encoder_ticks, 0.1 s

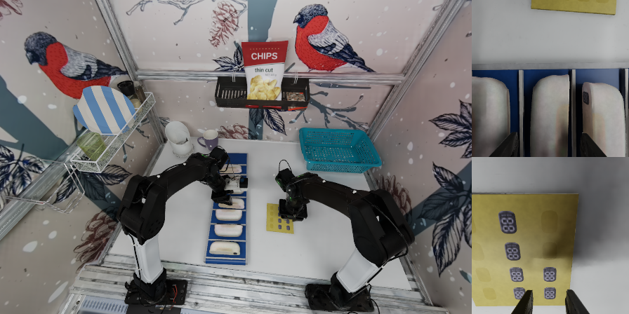R joints 26 98 62 -54 1 34, 259 -178 39, -1 0 -100, -12 -99 0, 26. L joints -28 109 84 -54 22 62, 324 67 88, -3 -42 -91, -100 3 2, 52. Camera -102 9 802, 68 4 -73, 3 -100 -3
2348,3159,2750,1435,2056,2429,26,1734,3288,3005,1434,2303,2759,52

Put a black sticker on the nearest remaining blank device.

2347,3164,2742,1448,2056,2428,26,1736,3294,3006,1433,2305,2773,53
